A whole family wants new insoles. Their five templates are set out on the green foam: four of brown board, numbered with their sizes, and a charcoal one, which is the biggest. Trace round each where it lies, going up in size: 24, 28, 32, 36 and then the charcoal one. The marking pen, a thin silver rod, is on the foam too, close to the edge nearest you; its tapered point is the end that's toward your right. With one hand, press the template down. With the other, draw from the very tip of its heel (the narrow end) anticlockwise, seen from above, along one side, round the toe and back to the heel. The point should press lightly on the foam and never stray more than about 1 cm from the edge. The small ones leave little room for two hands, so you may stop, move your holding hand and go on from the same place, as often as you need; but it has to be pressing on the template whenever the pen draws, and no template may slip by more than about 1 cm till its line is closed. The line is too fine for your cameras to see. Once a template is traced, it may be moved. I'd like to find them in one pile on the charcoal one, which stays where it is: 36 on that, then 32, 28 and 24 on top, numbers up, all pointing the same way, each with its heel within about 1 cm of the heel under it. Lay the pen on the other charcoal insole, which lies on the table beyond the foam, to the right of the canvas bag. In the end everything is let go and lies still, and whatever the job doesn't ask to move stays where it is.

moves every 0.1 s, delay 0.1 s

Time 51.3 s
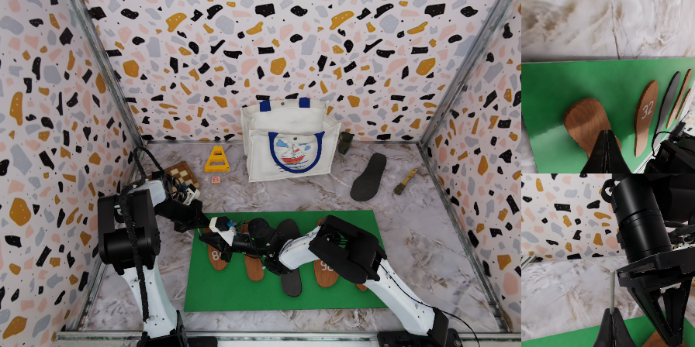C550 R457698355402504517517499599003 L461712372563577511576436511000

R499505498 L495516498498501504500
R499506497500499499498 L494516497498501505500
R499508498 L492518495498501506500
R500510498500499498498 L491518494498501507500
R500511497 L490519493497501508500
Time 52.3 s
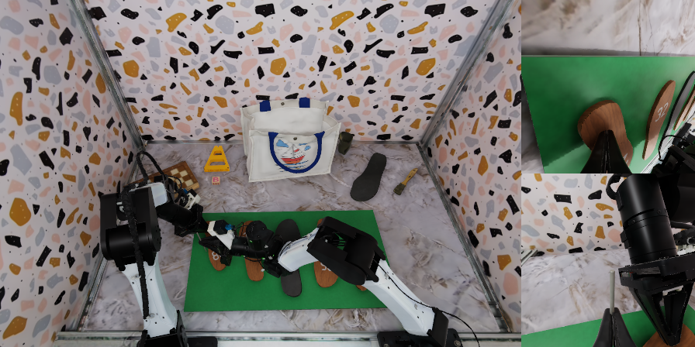C550 R457703353402509516516501599003 L460717370561579508578439513000

R506515474499494496498 L489521491496501509500
R508515469499493496498 L489521491495501509500
R511515464498493495498 L489521491496501509500
R514514463498493494498 L489521491496501509500
R516515465498493493498 L489521491496501509500
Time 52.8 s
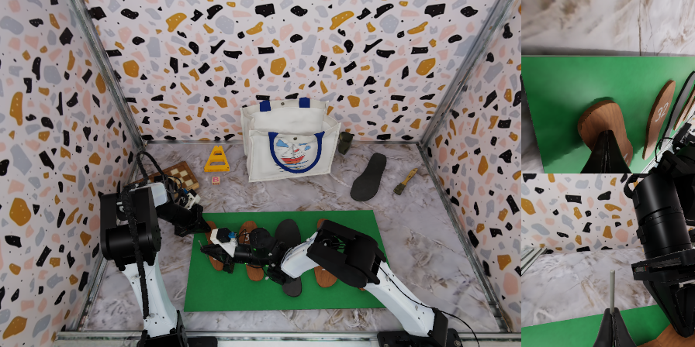C550 R459703346401507513513500599002 L460717370561579508578439513000

R516515468498494493498 L489521491496501509500
R516515474498495494498 L489521491496501509500
R517515479498496494498 L489521491496501509500
R519515489498498494498 L489521491496501509500
R521515497499500494498 L489521491496501509500
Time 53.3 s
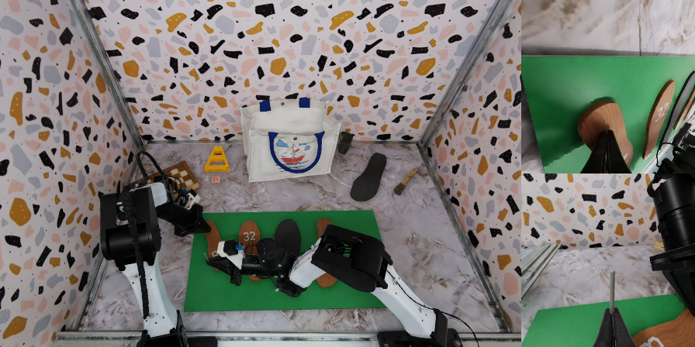C550 R464703338401508510510500600002 L460717370561579508578439513000

R522515502499501494498 L489521491496501509500
R522514505499501494498 L489521491496501509500
R522514509499502494498 L489521491496501509500
R522513513499503494498 L489521491496501509500
R522513517499504493498 L489521491496501509500
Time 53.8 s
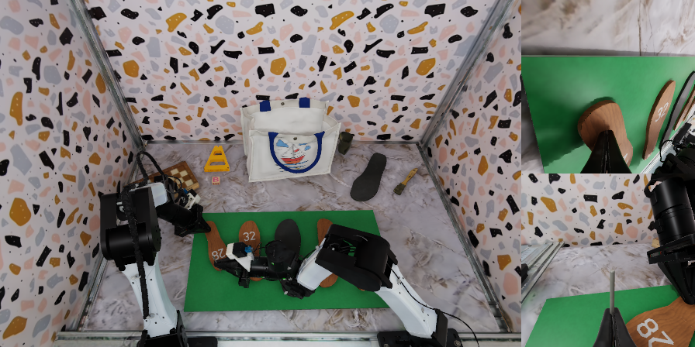C550 R470703337401507510510500599002 L460717370561579508578439513000

R521513520499505493498 L489521491496501509500
R517518524498506493498 L489521491496501509500
R513522527498506492498 L489521491496501509500
R511522531498507492498 L489521491495501509500
R509522534498507492498 L489521491495501509500
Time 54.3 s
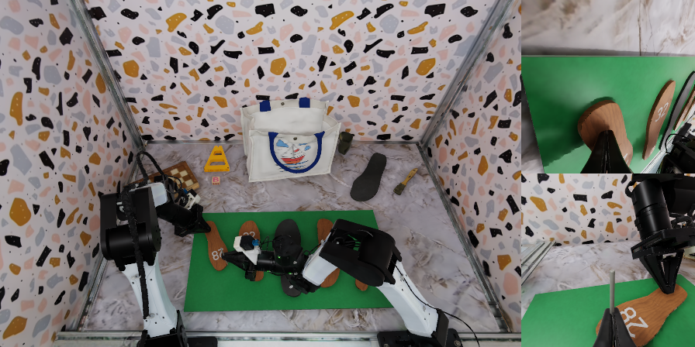C550 R474703343401508515515501599003 L460717370561579508578439513000

R506522536497508492498 L489521491496501509500
R503523536497507492498 L489521491496501509500
R499524535497507493498 L489521491496501509500
R496524535497506493498 L489521491496501509500
R493524534497506493498 L489521491496501509500
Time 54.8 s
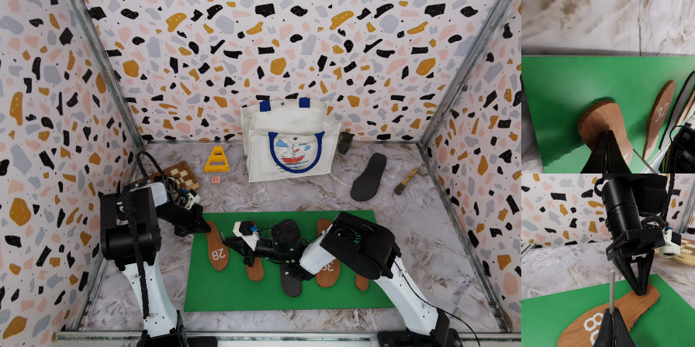C550 R473703356403509522522501597003 L460717370561579508578439513000

R491524533497505493498 L489521491496501509500
R492524531497505493498 L489521491496501509500
R494524529497505493498 L489521491496501509500
R499523525497504493498 L489521491496501509500
R502522522497504494498 L489521491496501509500
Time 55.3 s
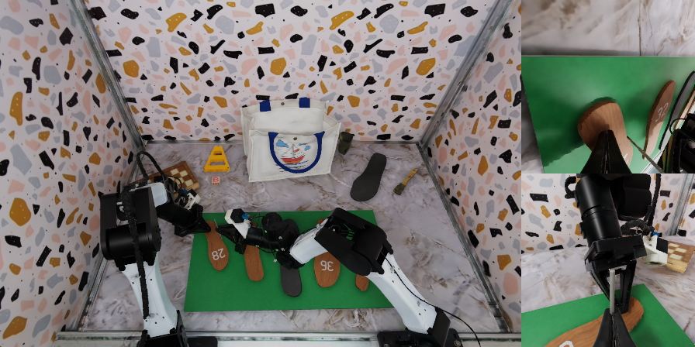C550 R467703365404509526526501597003 L460717370561579508578439513000

R504517517498503495498 L489521491496501509500
R505511513499503496498 L489521491496501509500
R503494508501501500498 L489521491496501509500
R501478506504500504498 L489521491496501509500
R502474505503500503498 L495503501501501504500
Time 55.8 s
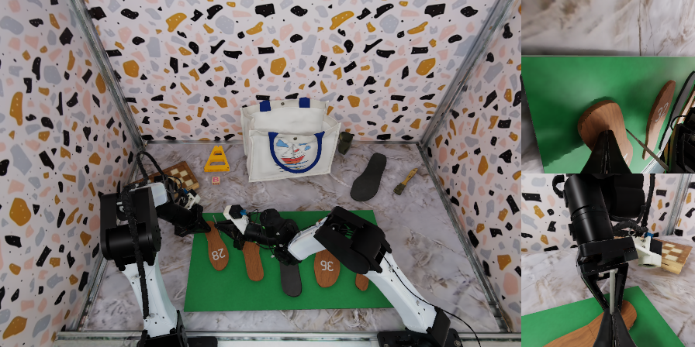C550 R467703367404509527527501596003 L460717370561579508578439513000

R502470504503500502498 L501484511507500498500
R500463502503499503498 L502477513508500497500
R499456499504498506498 L503470513509500497500
R504457497504495508498 L503463505505501497500
R509462495503492510498 L503459495500502498500
R511464493502487510498 L501459478493507502500
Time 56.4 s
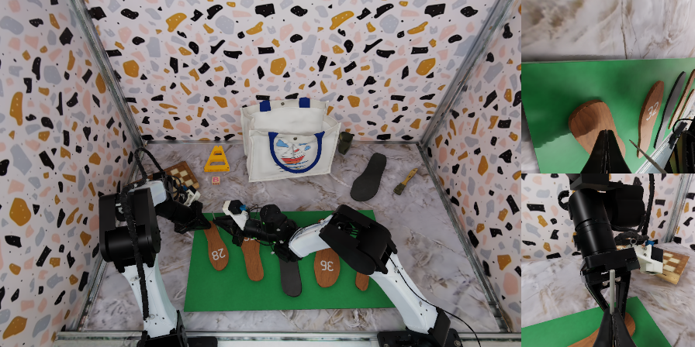C550 R466696367404506525526501597003 L461712372563577510576437512000

R512461494501485510498 L499462463488512505500
R513470497496482507498 L493469453492519514500
R514479498492480503498 L486476447497525521500
R510484504488483501498 L485484460511521526500
R505485511485488499498 L485492473523515528500
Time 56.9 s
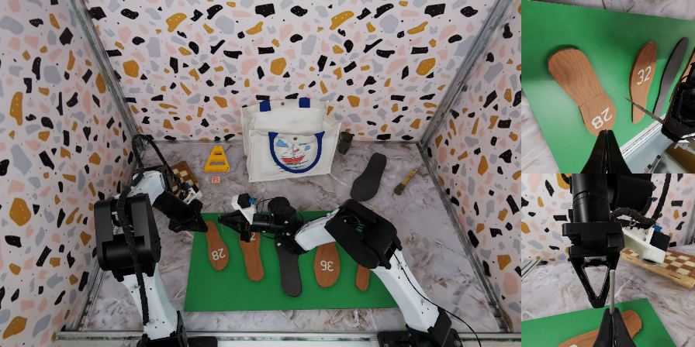C550 R471693367401503509510510599003 L460702360555584494584446503000

R496487513482493498498 L489498490535505526500
R490493512480497497498 L491498510545498525500
R485498508481497496498 L495497525550495522500
R483503504484496496498 L498494533551493519500
R482509498489492496498 L501493538547493516500
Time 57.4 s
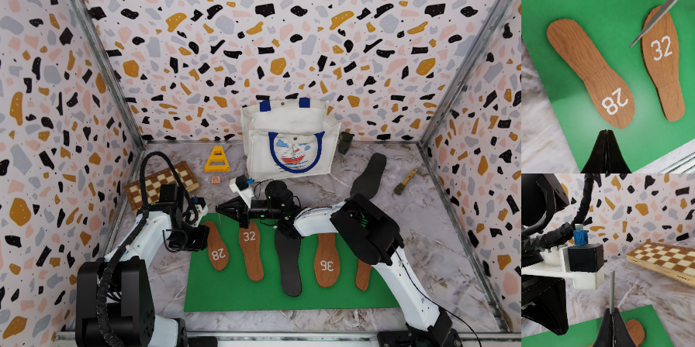C550 R467687373400505503505530595003 L462704349529591529595477478000

R481512490493488497498 L502492539543493513500
R485514487496487497498 L502496537534492510500
R489514487499487498498 L502500533527492508500
R499523493496491496498 L502503527521493505500
R506533499493496494498 L504508520516495503500
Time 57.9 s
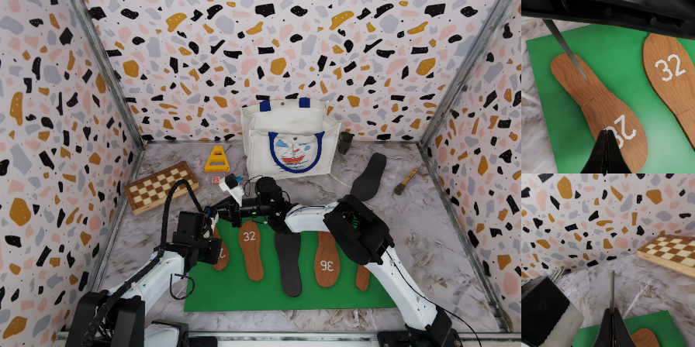C550 R462691371401507492495535593003 L467711353519582555596496474000

R508532501493498494498 L501503516512496502500
R506527501495500495498 L500495515510496501500
R506519501496499496498 L497488517511496500500
R505514501498499497498 L497488515509496500500
R505511502 L496490513508497501500
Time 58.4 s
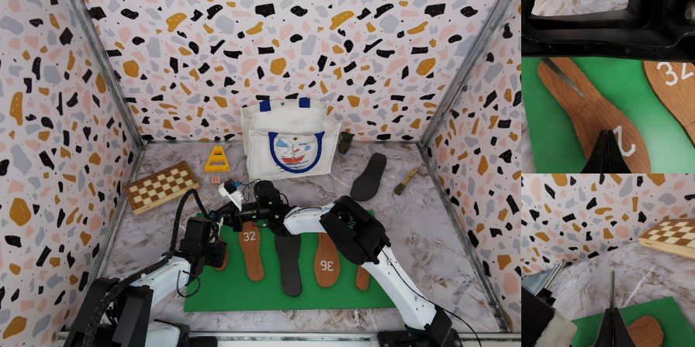C550 R462697370401511491496540592003 L468714354518580558597497474000

R505510502 L496491511507497501500
R505510502 L496491511507497501500
R505509502 L496491511507497501500
R504509502 L496492509506497501500
R503507501 L497495506504498500500
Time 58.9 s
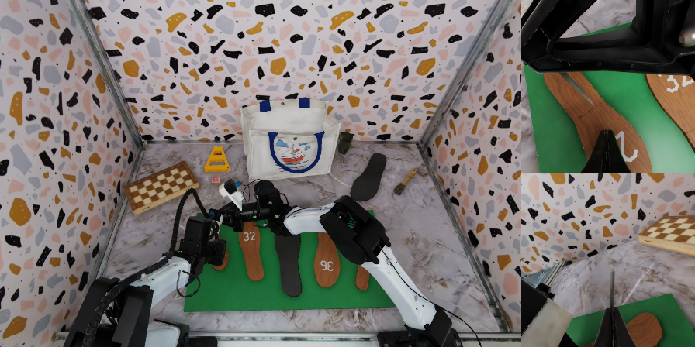C550 R463698371401512491496541591003 L468713356516577561597499476000

R502504500 L498496504
L499497502
hold
hold
hold
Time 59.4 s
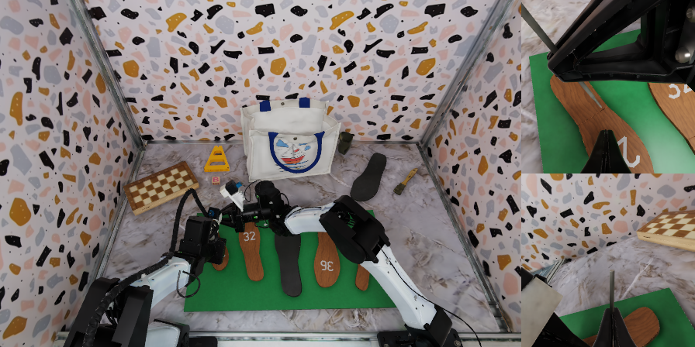C550 R463700371401513490496542591003 L467712357516576563597499476000

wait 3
R500501500499501500498 L500505498
R501503501 L500509496498500501500
R501504501 L500513494
R501504503499502500498 L499515494497500501500
R502505503 L498517493495499501500
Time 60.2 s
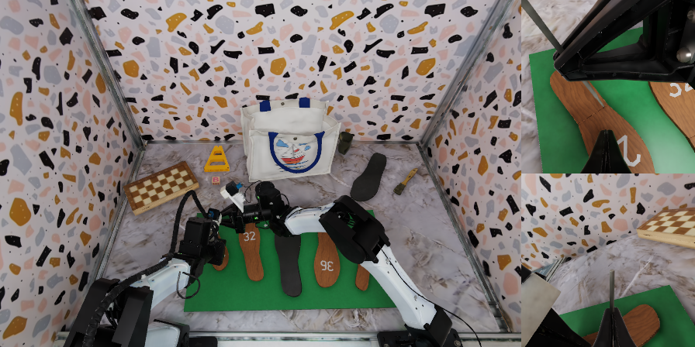C550 R464701370401514490496542591003 L467713356516576563597499476000

R502506504498502499498 L498516492495500502500
R502506505498502499498 L496519486492500502500
R502506505498502499498 L495523480489500503500
R502507505498502499498 L494527474486500504500
R502508504498502499498 L493529469484500504500
